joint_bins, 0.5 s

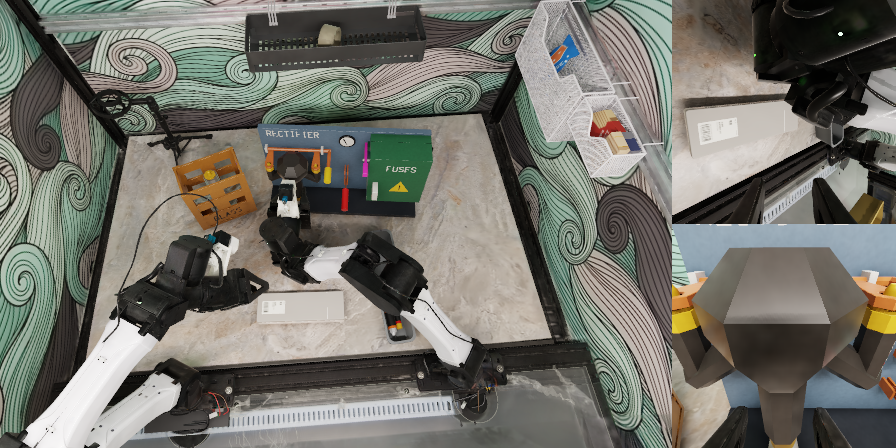R joints 54 134 80 43 61 11, 443 50 119, 99 -13 -9, -14 -99 -2, 43. L joints -29 52 48 -50 26 -40, 172 124 194, 25 -64 -73, -6 -76 65, 34. Camera -103 -26 992, 46 -2 -89, -7 -100 -1

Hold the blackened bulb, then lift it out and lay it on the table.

124 133 136 128 125 125 116 90 163 183 126 85 108 91
